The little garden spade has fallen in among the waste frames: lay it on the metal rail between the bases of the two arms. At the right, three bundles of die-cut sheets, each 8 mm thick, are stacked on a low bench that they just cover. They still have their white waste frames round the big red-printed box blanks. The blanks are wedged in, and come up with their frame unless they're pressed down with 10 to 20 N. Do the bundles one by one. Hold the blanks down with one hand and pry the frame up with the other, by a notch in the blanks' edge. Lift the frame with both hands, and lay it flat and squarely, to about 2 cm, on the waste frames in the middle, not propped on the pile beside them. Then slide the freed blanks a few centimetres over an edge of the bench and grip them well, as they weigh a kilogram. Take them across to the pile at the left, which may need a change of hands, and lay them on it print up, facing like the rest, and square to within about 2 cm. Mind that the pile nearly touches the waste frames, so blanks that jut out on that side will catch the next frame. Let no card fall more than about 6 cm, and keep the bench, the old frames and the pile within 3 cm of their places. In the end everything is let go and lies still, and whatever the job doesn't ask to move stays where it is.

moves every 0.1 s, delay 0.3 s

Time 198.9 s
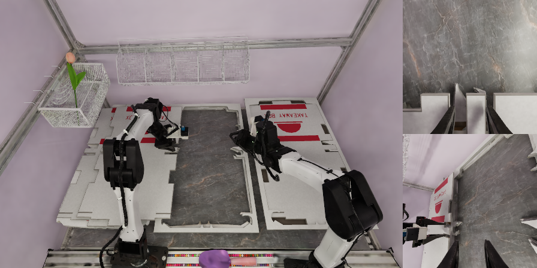C552 R530685383442546567562578500031 L465703385537593501497502400040

L500510497
L500508498
L500506499
L500505500
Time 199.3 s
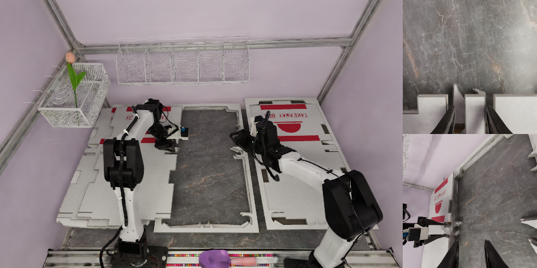C552 R530685383442546567562578500031 L465704385537593500497501400040

L500504499
L500502499
hold
hold
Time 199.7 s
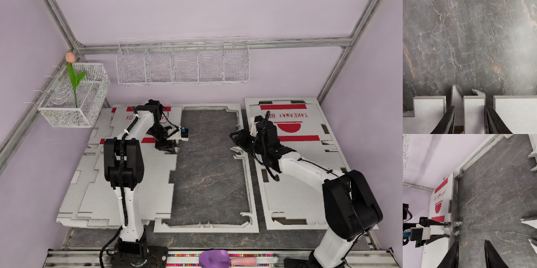C552 R530685383442546567562578500031 L465705385537593500497501400040

hold
L500500500500500500461
L500500500500500500461
L500500502501500500475
L500500503501500500474
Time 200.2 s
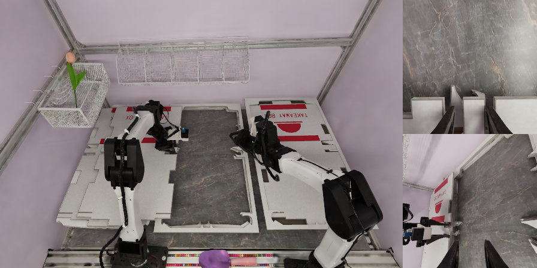C552 R530685383442546567562578500031 L465706384537593499498499400033

L500500503501500500474
L497497503502500501490
L495495504
L488491505503499501490
L483488507505499501490
L474487508505499502490
L465487508505499502490
L455488507505499503490
L448488507505499504490
L447489506505500506490
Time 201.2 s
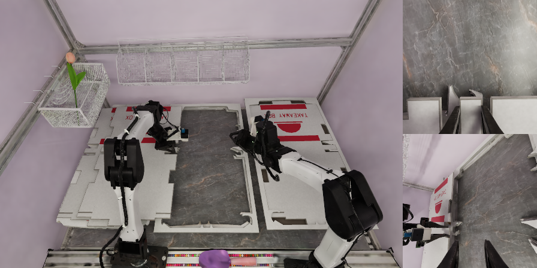C552 R530685383442546567562578500031 L465706384537593498498499400027

L452489504505501506490
L460489503505502507490
L464489503504502507490
L465490503504502507490
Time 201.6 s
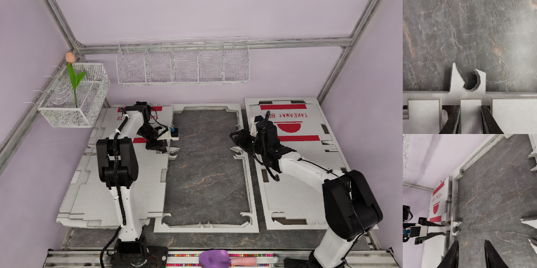C552 R530685384442546567562578500031 L455705385540592500501500400027

L467490503504502507490
L470490503504502507490
L476491502503502506490
L482493502502502505490
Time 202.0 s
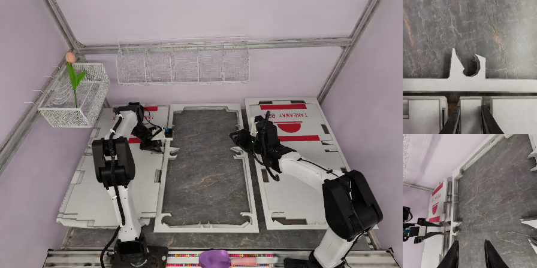C552 R530685384442546567562578500031 L449706385540592500500500400027

L485495501501502505490
L487496500501502504490
L490497499500502503490
L490497499500502504490
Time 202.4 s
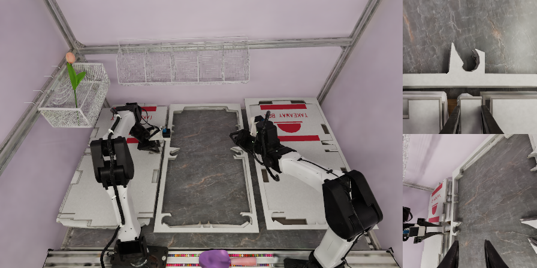C552 R530685384442546567562578500031 L447706384540592500500500400027

L489497499500502504490
L489497499500502504490
L489497499500502504490
L489497499500502504490
L489497499500502504490
L490497499501502503490
L490497499501502504490
L491497499500502503490
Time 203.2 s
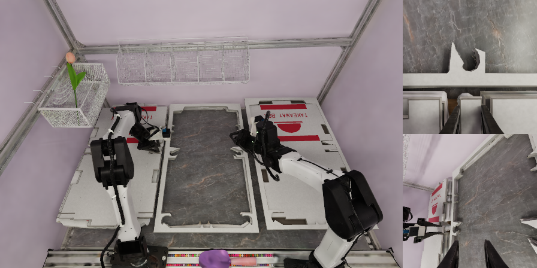C552 R530685384442546567562578500031 L447706385540592500500500400027

L492497499501501503490
L494497499
L497497499
L497497499
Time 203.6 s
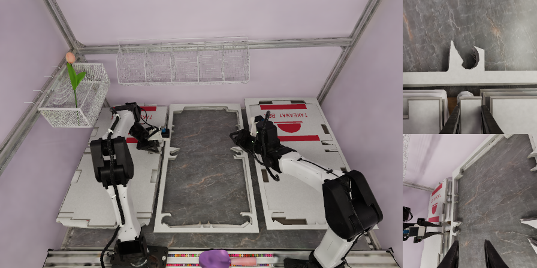C552 R530685384442546567562578500031 L446706385539592499498500400027

R506502500500500498477 L497497499501500502514
R513504501499501495477 L497497499501500502509
R527508501498502491481 L498496499501500502508
R537511500497502486494 L506492500500498497500
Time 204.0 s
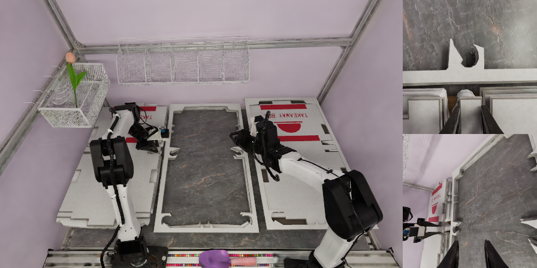C552 R530685384442546567562578500025 L446706384539592499498500400027

R533508499497502487500 L512492500500499495500
R535505496498501486500 L516489499499499494500
R536502494498500485500 L519485499499499494500
R542499494498500483500 L521481498500499494500
